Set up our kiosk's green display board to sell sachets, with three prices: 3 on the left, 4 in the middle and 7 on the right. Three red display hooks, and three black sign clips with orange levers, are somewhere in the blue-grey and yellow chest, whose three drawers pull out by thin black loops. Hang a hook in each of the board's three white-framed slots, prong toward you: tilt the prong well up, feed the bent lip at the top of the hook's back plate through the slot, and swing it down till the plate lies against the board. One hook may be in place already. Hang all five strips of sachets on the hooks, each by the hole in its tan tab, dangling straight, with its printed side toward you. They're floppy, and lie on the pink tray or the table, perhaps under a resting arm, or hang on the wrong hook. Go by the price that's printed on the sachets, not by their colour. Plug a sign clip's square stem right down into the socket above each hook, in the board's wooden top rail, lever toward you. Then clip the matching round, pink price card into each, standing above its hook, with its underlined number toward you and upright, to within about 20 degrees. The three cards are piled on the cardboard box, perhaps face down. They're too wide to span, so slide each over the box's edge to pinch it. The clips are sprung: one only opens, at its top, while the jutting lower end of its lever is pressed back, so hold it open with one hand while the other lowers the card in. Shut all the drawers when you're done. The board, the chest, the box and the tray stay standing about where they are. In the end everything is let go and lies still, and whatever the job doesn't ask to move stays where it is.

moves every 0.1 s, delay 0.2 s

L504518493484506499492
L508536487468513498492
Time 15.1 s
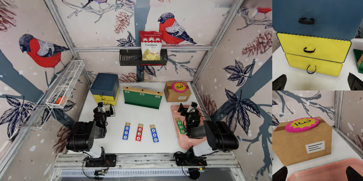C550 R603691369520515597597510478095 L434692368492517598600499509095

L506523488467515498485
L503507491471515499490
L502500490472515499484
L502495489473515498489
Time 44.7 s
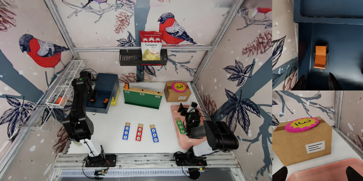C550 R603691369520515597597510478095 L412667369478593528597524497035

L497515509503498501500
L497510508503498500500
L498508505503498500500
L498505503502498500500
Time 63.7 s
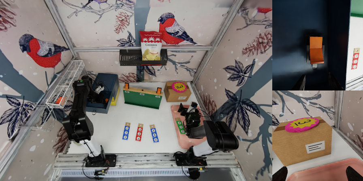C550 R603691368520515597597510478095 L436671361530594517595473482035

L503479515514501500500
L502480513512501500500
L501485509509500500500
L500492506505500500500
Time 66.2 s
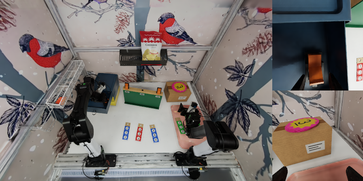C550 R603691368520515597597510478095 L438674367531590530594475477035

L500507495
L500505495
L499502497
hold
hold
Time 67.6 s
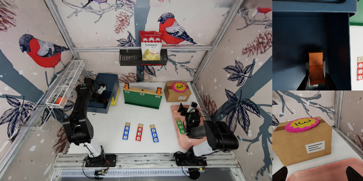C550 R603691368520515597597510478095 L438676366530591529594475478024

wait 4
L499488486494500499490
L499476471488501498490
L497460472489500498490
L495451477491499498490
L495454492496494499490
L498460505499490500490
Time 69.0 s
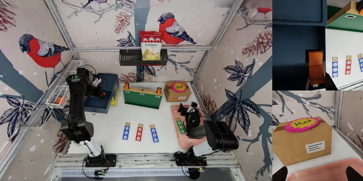C550 R603691368520515597597510478095 L440652363526591532596477487024

L561512513513488495490
L550527518514490495490
L542548517511490495490
L541555518510490495490
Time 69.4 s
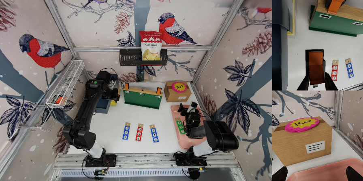C550 R603691368520515597597510478095 L467659360527589537596475490024

L543556516509491495490
L545554514509491494490
L543552512509493495490
L542555509507495495490
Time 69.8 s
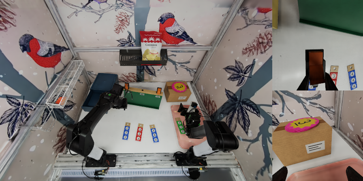C550 R603691368520515597597510478095 L478680357525589537597475495024

L530556507504498498490
L519557505501500499490
L508547505500500501490
L503537505500500501490
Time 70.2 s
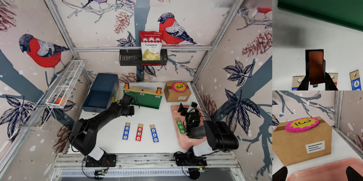C550 R603691368520515597597510478095 L489699354526589537596474495024

L500530503499499501490
L497529499497499503490
L497522499497499502490
L498515501
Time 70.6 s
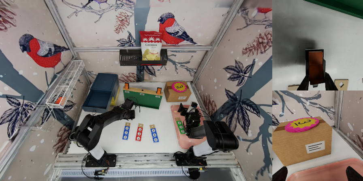C550 R603691368520515597597510478095 L489710353525590535597475495024

L499509503
L501507503
L500507502
L500507502
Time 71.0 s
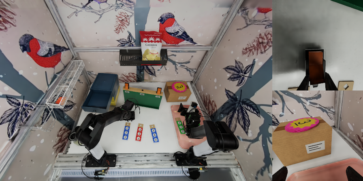C550 R603691368520515597597510478095 L489713352524591534597476495024

L499504501
L500502501
hold
hold
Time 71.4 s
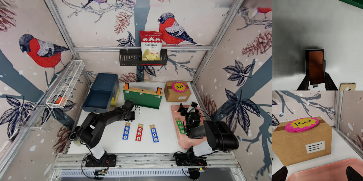C550 R603691368520515597597510478095 L489715352524591533597476496024

L500500500500500501516
L499500500500500501516
L500500500500500501512
hold
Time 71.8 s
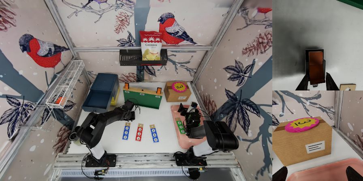C550 R603691368520515597597510478095 L489715352523591533597476496038

hold
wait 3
L492492489496500503500
L484486477491500506500
L485485478492500506500
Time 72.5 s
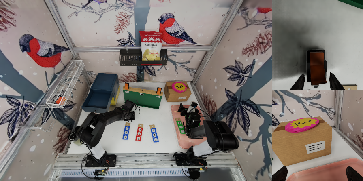C550 R603691368520515597597510478095 L488715352523592533597477497038

L486480483490501509500
L488479488488502512500
L492487498484502516506
L494502501480503519506
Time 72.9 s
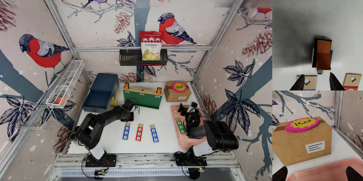C550 R603691368520515597597510478095 L485712348516596525599484499038

L496513500483503516506
L497512496488503511500
L498504495493503506500
L501498500497503503500
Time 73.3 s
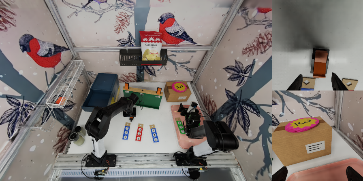C550 R603691368520515597597510478095 L486712353503599511600497500045

L503499503498503502500
L503501502498503502500
L503502502498503502500
L503502502498503502500
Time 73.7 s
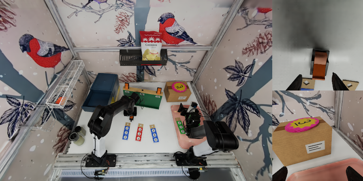C550 R603691368520515597597510478095 L487711355502599511600498500046

L503502502499503502500
L502501499498503502500
L500501497498503502500
L499500496498502502500
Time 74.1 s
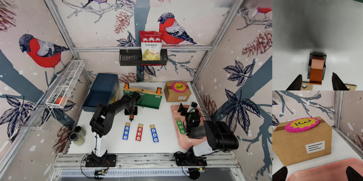C550 R603691368520515597597510478095 L489712357502599511600498500046

L498500496498502501500
L499500496498502501500
L499500496498502501500
L499500497
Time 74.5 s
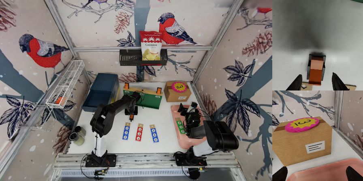C550 R603691368520515597597510478095 L489712357501599510600499499046

L499501497
L500501498
hold
hold
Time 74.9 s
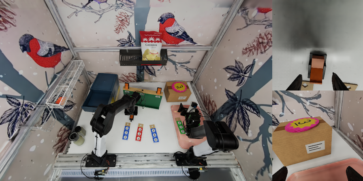C550 R603691368520515597597510478095 L489712357501600509600499498046

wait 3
L502502500502507499500
L504505501503514498500
L504511502504512498500
L503515502503506498500
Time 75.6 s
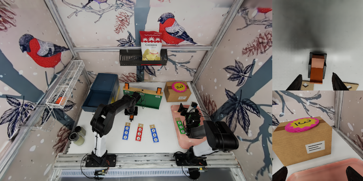C550 R603691368520515597597510478095 L489712356501600509600500495046

L503513503503502498500
L501512502
L499513500500500499500
L497514497499499500500
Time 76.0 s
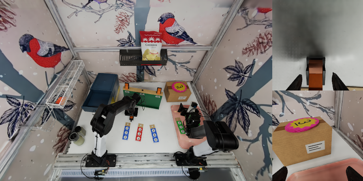C550 R603691368520515597597510478095 L489715357502599511599499488046

L496513497498499501500
L495513496
L495512496
L496510496
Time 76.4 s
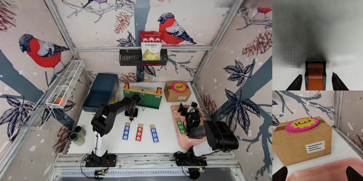C550 R603691368520515597597510478095 L489718357502599511599499488046

L497507498
L497506499
L497505499
L497505498
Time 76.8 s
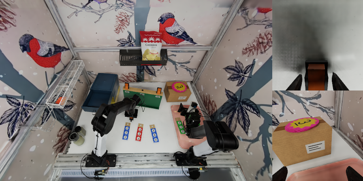C550 R603691368520515597597510478095 L489719356501599510599500488046

L497505498
L498504498
hold
hold
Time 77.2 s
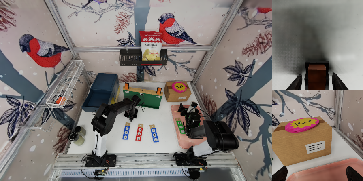C550 R603691368520515597597510478095 L488720355501600510599500488046

L500500501499499500481
L500500500499499500481
L500500500499500500488
L500500500499500500493
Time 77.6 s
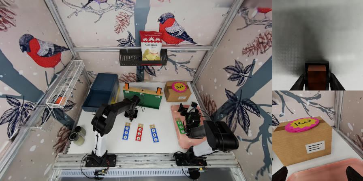C550 R603691368520515597597510478095 L489721355502599510599500488036

L500500500499500500493
L500500500499500500493
hold
hold
hold
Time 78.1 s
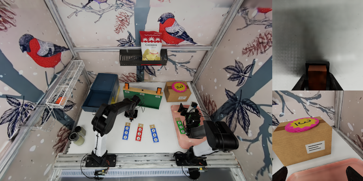C550 R603691368520515597597510478095 L489721355501600510599500488034

hold
hold
L495485498500499502490
L492470496499499504490
L503448515515498501490
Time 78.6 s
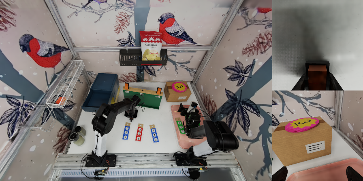C550 R603691368520515597597510478095 L488720355501600509599500488034

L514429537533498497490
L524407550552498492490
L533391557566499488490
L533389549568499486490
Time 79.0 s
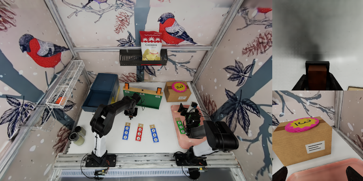C550 R603691368520515597597510478095 L489711359500598519599503489034

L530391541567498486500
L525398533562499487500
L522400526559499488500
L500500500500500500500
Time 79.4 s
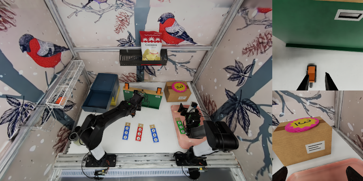C550 R603691368520515597597510478095 L499686369511572569599499485024

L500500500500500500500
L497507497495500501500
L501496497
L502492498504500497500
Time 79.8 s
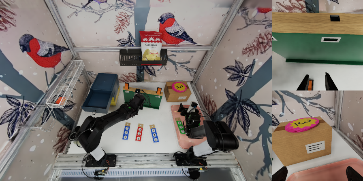C550 R603691368520515597597510478095 L501681371513560579599501483024

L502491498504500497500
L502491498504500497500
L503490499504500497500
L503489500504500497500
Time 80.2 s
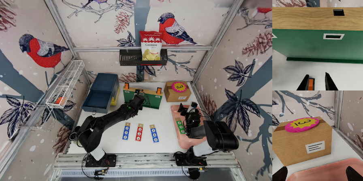C550 R603691368520515597597510478095 L501682371512561578599502483024

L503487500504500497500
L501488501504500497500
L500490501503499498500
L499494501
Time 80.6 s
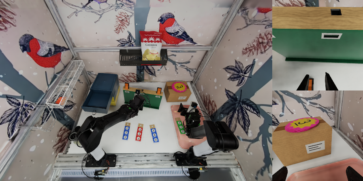C550 R603691368520515597597510478095 L502682371514560579598501482024

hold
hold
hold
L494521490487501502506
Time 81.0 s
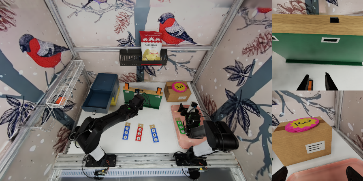C550 R603691368520515597597510478095 L501680371514558580599500483024

L489541479474502504506
L486552476466502505509
L486554477464502505506
L486556480464501505508
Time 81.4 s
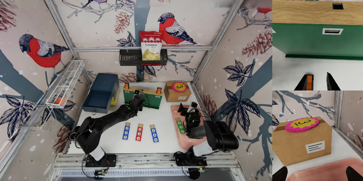C550 R603691368520515597597510478095 L500684368514566574598499482030

L486557478464502505505
L486553481466501505507
L487549483468501504505
L490540492475500503506
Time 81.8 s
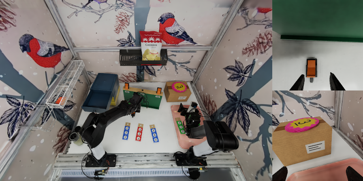C550 R603691368520515597597510478095 L496697365510585552599499483039

L492533499482499503500
L494523500488500502500
L497515498491500502500
L497511495493501501500
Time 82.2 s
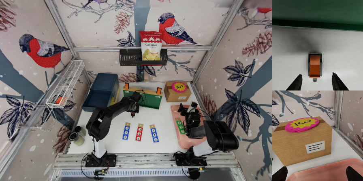C550 R603691368520515597597510478095 L493706365507593535599498485045

L498510495494501501500
L498511495494501501500
L497511495494501501500
L497510496494501502500
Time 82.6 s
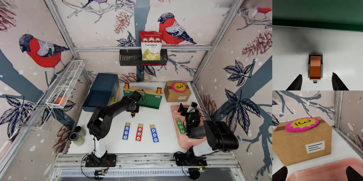C550 R603691368520515597597510478095 L493707366507594533599498486045

L498507497496501501500
L499502498
hold
hold
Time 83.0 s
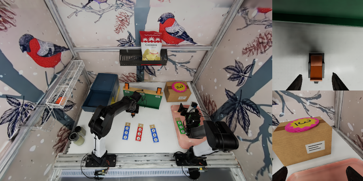C550 R603691368520515597597510478095 L492710365506596529599498486045

hold
hold
L501504504
L503510507502500500500
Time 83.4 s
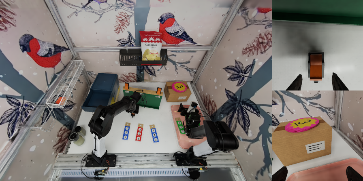C550 R603691368520515597597510478095 L492710364506596528599498485045

L503516508
L502520508
L501519506
L499518502500500501500
L498517499
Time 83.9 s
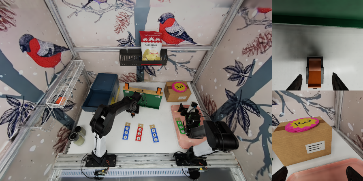C550 R603691368520515597597510478095 L493712366507595529599498485045

L496518497498500502500
L496518496498500503500
L496518496497500503500
L496518496497500503500
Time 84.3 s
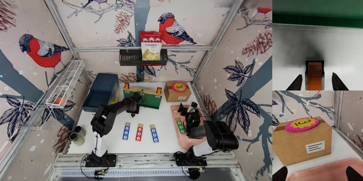C550 R603691368520515597597510478095 L493715366506596529599498484045

L496514496
L496511497
L497508498
L497508498
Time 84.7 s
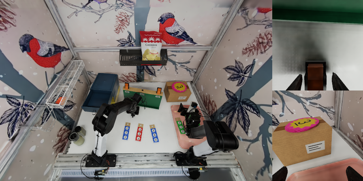C550 R603691368520515597597510478095 L493718366505596527599499484045

L497508498
L497508498
L497507498
L497506498
L498503499
hold
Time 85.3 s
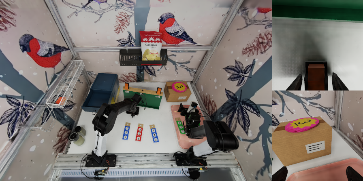C550 R603691368520515597597510478095 L492720365504597526599500484045

hold
L500499501501499500481
L500499500501500500481
L500499500500500500489
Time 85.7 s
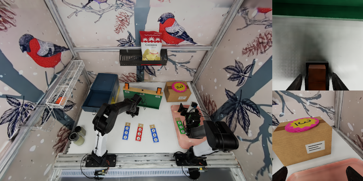C550 R603691368520515597597510478095 L492720365504597526599500484042

L500500500500500500493
L500500500500500500493
L500500500500500500493
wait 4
L498486496500499501490
L495473492499499503490
L502450508513498500490
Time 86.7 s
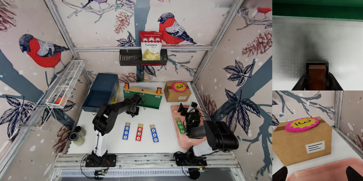C550 R603691368520515597597510478095 L492720365504596526599500484034

L511426525527498495490
L523401539546497489490
L530389542559497485490
L529394531560498485490
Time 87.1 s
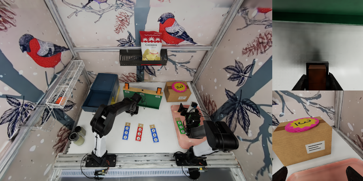C550 R603691368520515597597510478095 L491711367502593536599504485034

L526398525558498485490
L522403520554499486490
L519404515552500486490
L517406511549500486490
